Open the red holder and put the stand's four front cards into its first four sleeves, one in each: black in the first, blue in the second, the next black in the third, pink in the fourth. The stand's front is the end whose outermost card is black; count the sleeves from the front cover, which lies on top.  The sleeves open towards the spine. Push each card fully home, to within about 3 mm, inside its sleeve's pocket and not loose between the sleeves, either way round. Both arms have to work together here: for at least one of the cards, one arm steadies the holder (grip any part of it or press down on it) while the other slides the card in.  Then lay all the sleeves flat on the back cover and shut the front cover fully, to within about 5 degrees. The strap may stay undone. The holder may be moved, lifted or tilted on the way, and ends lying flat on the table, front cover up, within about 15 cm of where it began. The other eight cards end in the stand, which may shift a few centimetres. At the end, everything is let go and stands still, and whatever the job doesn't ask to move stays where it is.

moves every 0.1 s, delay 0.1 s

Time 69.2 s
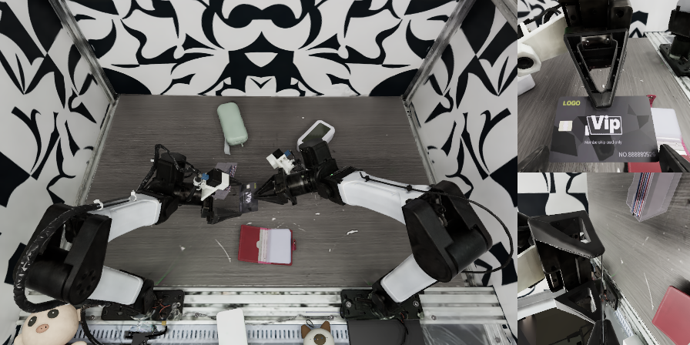C559 R500674336408538489538593502002 L489676336596527505505503400084

R500500501500500500513
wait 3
R504498501
R507496501
R518491502
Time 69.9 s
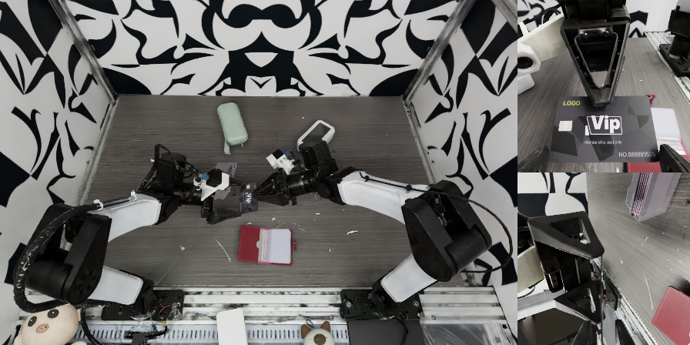C559 R500674336408538489538592501018 L489676336596527505505503400084

R527487502
R531494490501496496500 L499505493499500506500
R531503477503494491500 L497511484499499512500
R523506471502492491500 L497512484499499513500
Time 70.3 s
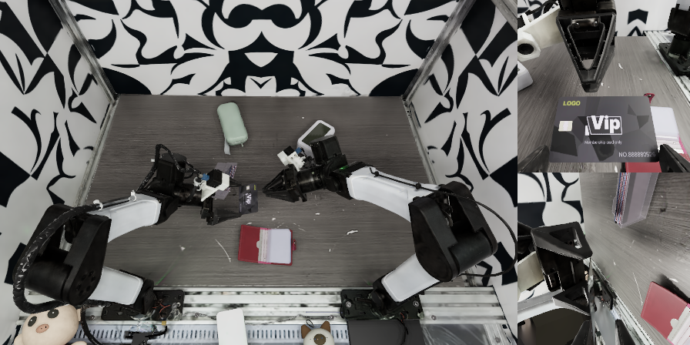C559 R508675339409541491542591500018 L489677335595529505505501400084

R524513468502492488500 L496514481500499517500
R528519466503493485500 L494520479498498520500
R524516472502494487500 L494517483498498517500
R526518471502495487500 L493515484499498517500
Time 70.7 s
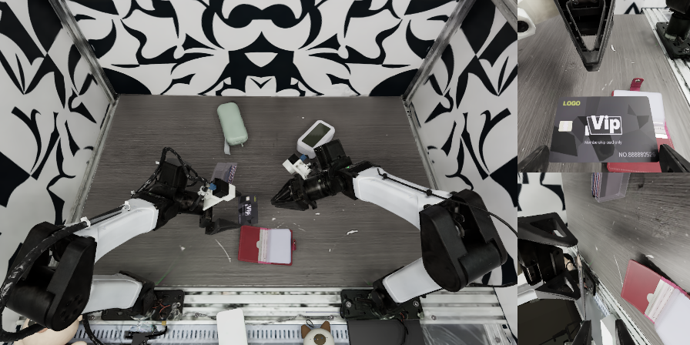C559 R514679331416553486552585506018 L489680327589545504504501400084

R525519473502495487500 L492516486498497517500
R526520473501495487500 L494515485499498517500
R520513479501496490500 L494510490500498513500
R516512482500497493500 L494512493500498510500
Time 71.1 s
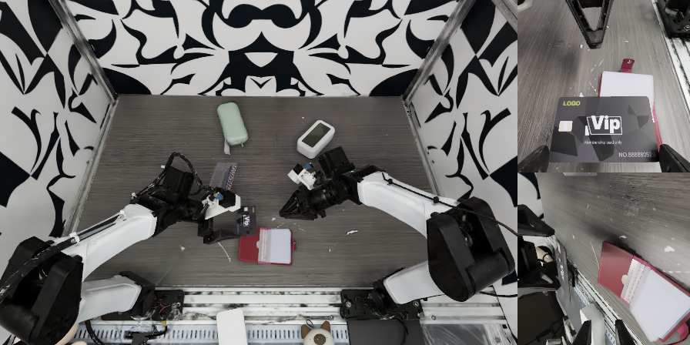C559 R520684326423562484561578510018 L488683322582557504505500400084

R514512484500498495500 L495513495500498508500
R512512484500498496500 L496514495500499507500
R511510486500498497500 L496514493500499506500
R509507488 L496515492500499506500
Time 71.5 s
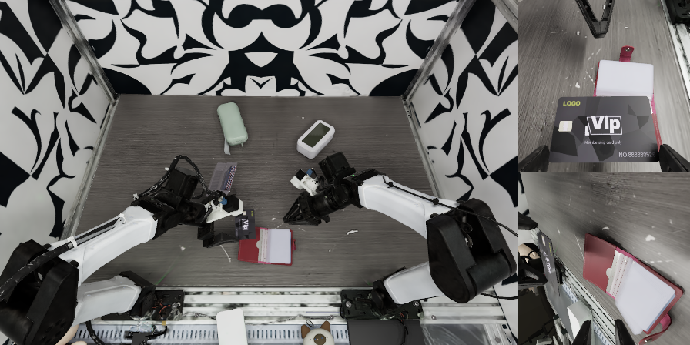C559 R522688323426565483565576511018 L487686322578562505506501400084

R508506490501499498500 L496516492499499505500
R508506490 L496514493499499505500
R508506490 L496514494499499504500
R507504491501498499500 L497512494500499503500
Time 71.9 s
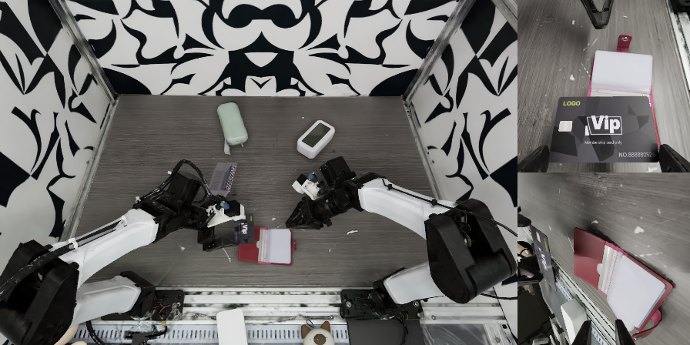C559 R524691321427567483566574510018 L487689320575565505506501400084

R505501493 L497510495
R504499494 L498506498
R504499494 L498503500
R503498494 L499503499
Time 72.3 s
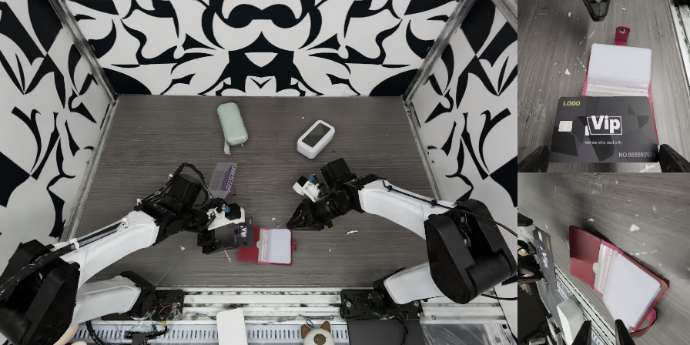C559 R524692321428567483566574512018 L486690319574567505506500400084

R503498494 L499503499
R503498495 L499503499
R503499495 L499502499
R503501495
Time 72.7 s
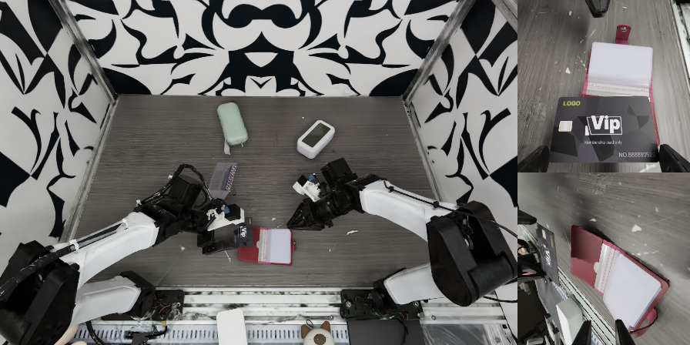C559 R525691321428567484566574514018 L486691319574567506507501400084

R502501496
R501501498
hold
hold
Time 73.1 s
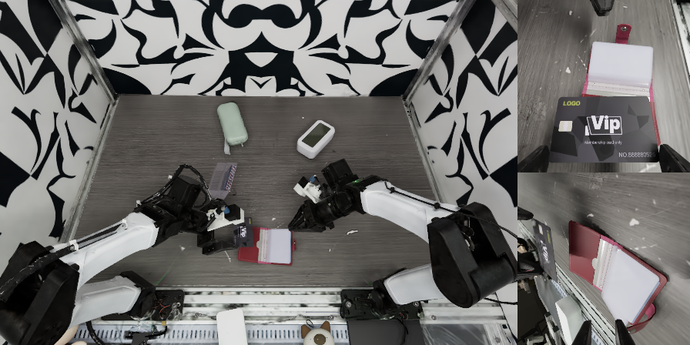C559 R525691320428567483566574513018 L486691319574567506507501400084

hold
R496508498500501500500 L505504499
R493516497500502500500 L509509499499501501500
R491522497500503500500 L512513499
R488523499501504500500 L513515501499501501500
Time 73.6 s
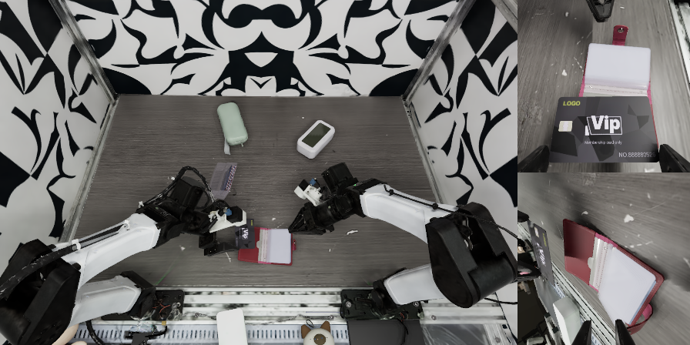C559 R525694318428567483567574511018 L488692317574567504505501400084

R489519504501503501500 L513515502
R491517506501503501500 L514514503501501500500
R493514507 L512512503
R494514505 L510510504
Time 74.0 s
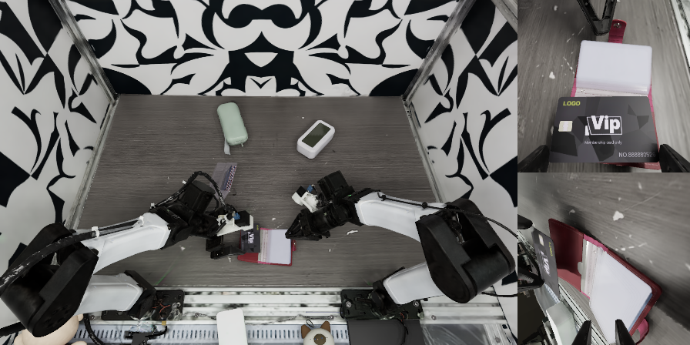C559 R524699317428567484566574510018 L492697316573568502503500400084

R495514504 L507508504
R495515503 L506507504
R497515501499501498500 L505507503
R500514500499501496500 L504507502
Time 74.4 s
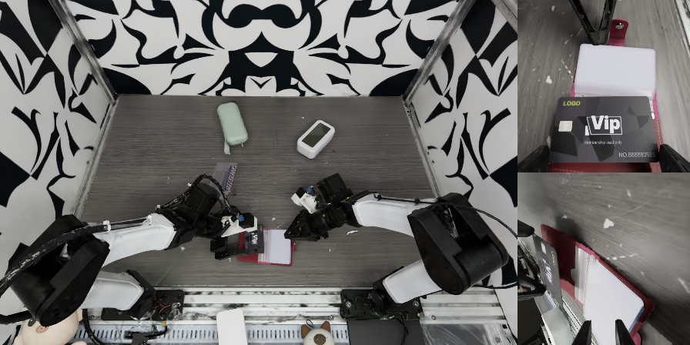C559 R523703318427567485566574510018 L494699317574567503503501400084

R502513499498501495500 L503508502
R503513498498501495500 L502508502
R503514496498501495500 L502507502
R504514495497501494500 L502506501
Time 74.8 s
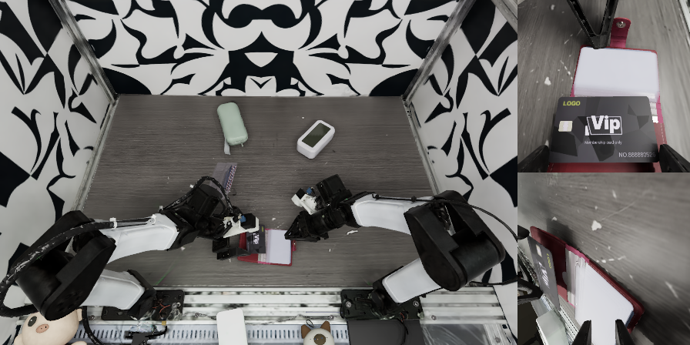C559 R524704318429569486568573509018 L495700317574567503503501400084

R505515495497501493500 L503507501
R505515494496501493500 L502507501
R503513494496501494500 L501507501
R502511494496501496500 L500505501
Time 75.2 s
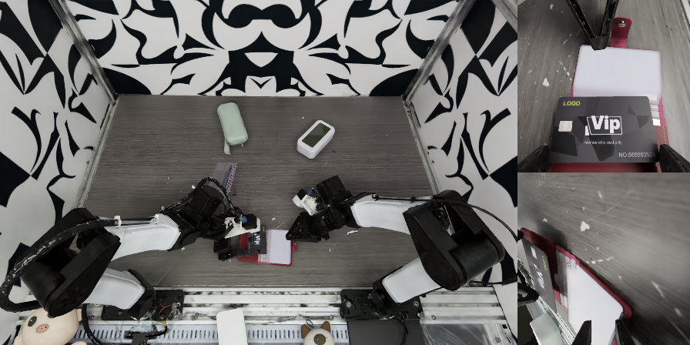C559 R525706318431571487571570509018 L496701317574567503503501400084

R501510494496500497500 L500504501
R501510494496500497500 L500504500
R501510494496500497500 L500504500
R501510494497500497500 L500504500
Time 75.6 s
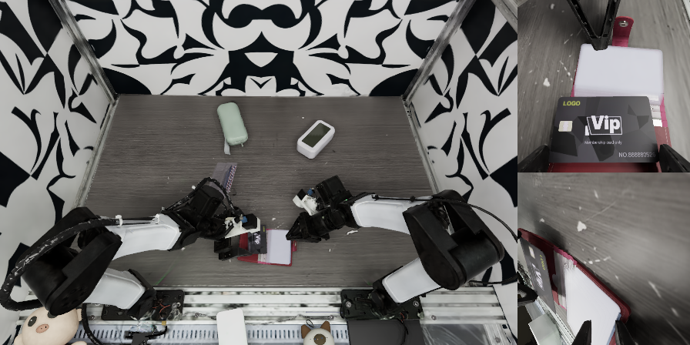C559 R525706318431571487571570509018 L496702317574567503503501400084

R501510495497500497500 L500502500
R501510495497500497500
R501510494496500497500
R501510494496500497500
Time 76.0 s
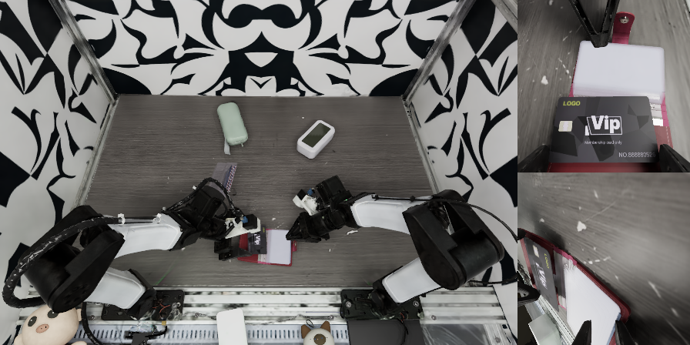C559 R525706318431571487571570509018 L496702317574568503504501400084

R501509495497500497500 L501502501
R501510494497500497500 L503505502500500499500
R501509495497500497500 L503505502
R501510495497500497500 L502504502
R501510494497500497500 L502500501
R501509495497500497500 L502500499500501498500
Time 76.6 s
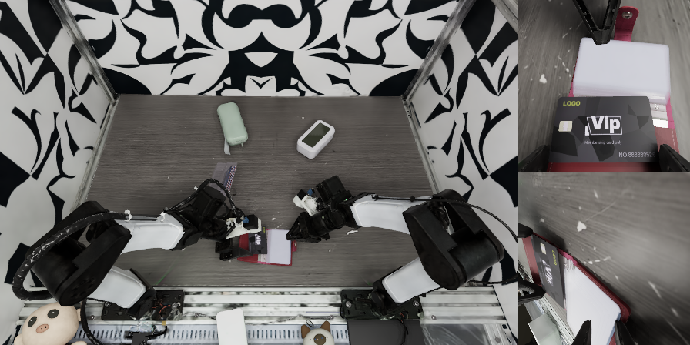C559 R525706318431571487571570509018 L496704318574568503504501400084

R501509495497500497500 L502500497
R501510495497500497500 L503500495500502499500
R501510495497500497500 L504499494500503499500
R501510495497500497500 L503499496
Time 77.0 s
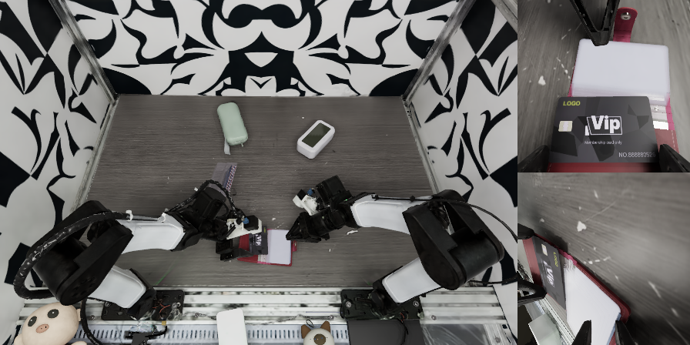C559 R525706318431571487571570509018 L497704317574567503503501400084

R501509494497500497500 L501499498
R501510494497500497500
R501510495497500497500
R501510495496500497500
R502510494496500497500
R501509494497500497500
R501509494497500497500
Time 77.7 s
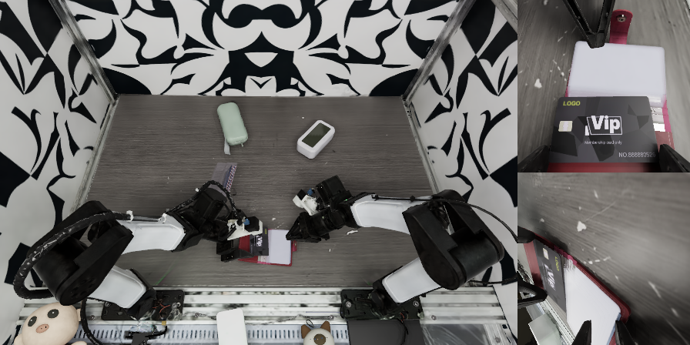C559 R525706318431571487571570509018 L497704317574567502502501400084

R501509495497500497500
R501510495497500497500
R501510495497500497500
R501509495497500497500
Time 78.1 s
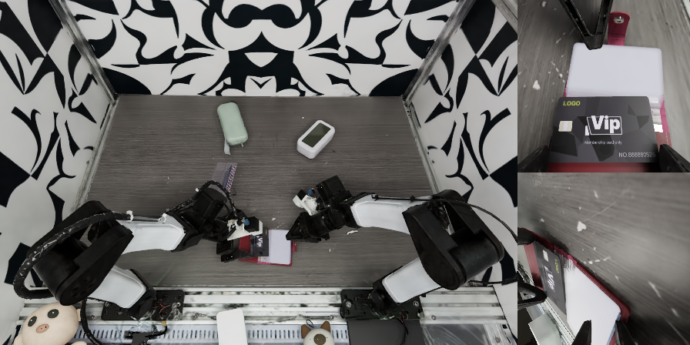C559 R525706318431571487571570509018 L497704316575567502501501400084

R501510494497500497500
R501509494497500497500 L498501502500499500500
R501510495497500497500 L497501505500498500500
R502510494496500497500 L498501503
R501510494497500497500 L499501501
R501509494497500497500 L500501499500500500500
R501510494497500497500 L501501498
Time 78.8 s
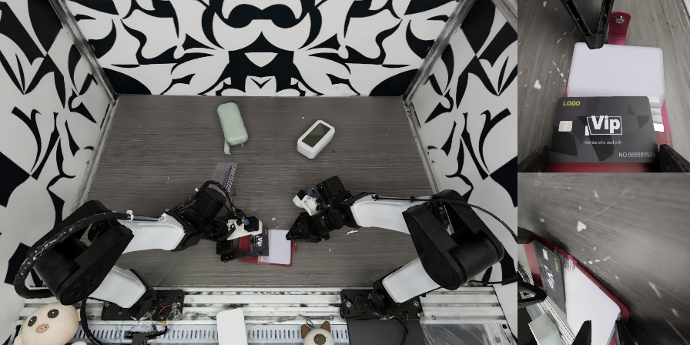C559 R525706318431571487571570509018 L497704316575566502502501400084

R502510494496500497500
R501509495497500497500
R501509495497500497500
R501510494497500497500
R501510495497500497500
R501509495497500497500
R501510494496500497500
R501510494497500497500
R501509495497500497500
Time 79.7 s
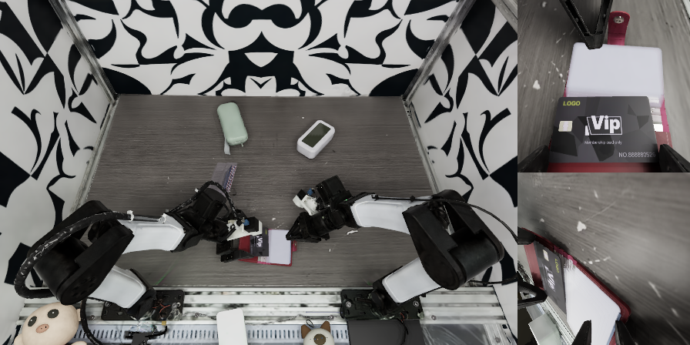C559 R525706318431571487571570509018 L497704316575566502501501400084

R501510495497500497500
R501510495497500497500 L498501503
R501509495497500497500 L496501505500498501500
R502510494497500497500 L497501504
R501510495497500497500 L499500502500500500500
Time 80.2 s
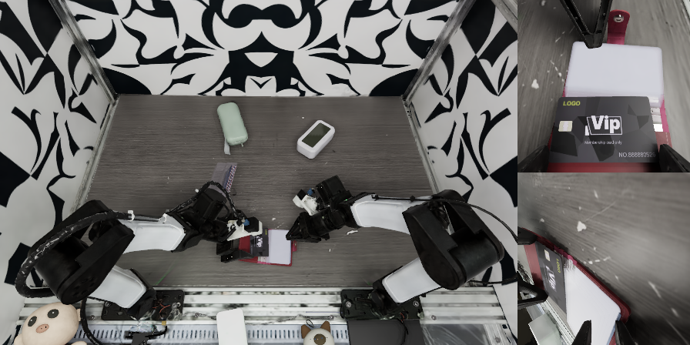C559 R525706318431571487571570509018 L497704316575566501502500400084

R501509495497500497500 L499500501
R501510495497500497500 L500500500
R501510494497500497500
R501510494497500497500
R501510494496500497500
R502510494496500497500
R502510494496500497500
R501509495497500497500
R501509495497500497500
R501510495497500497500
R501509495497500497500 L500500499500501500500
R501510494497500497500 L501499498
R501509495497500497500 L502499496500502500500
R501509495497500497500 L503499495500503500500
R501510495497500497500 L504499493500504500500
R501510495497500497500 L505499491500504500500
R501510494497500497500 L504499492500504500500
R502510494497500497500 L503499495
R502510494497500497500 L502499497
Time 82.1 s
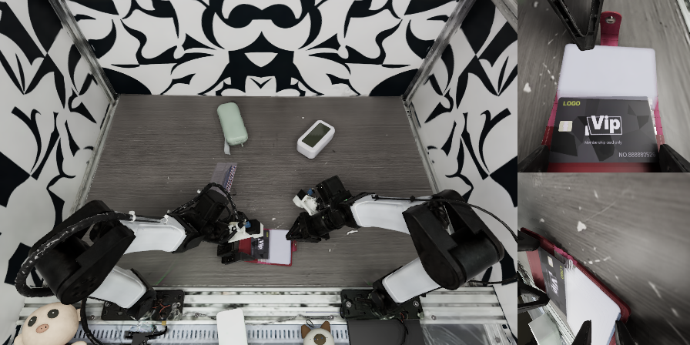C559 R525706318431571487571570509018 L498704315575566500500500400084

R502510494496500497500 L502499497
R502510494496500497500 L502499497
R501510494497500497500 L502499497
R501510494497500497500 L502499497
R501509495497500497500 L501499498
R502510494496500497500
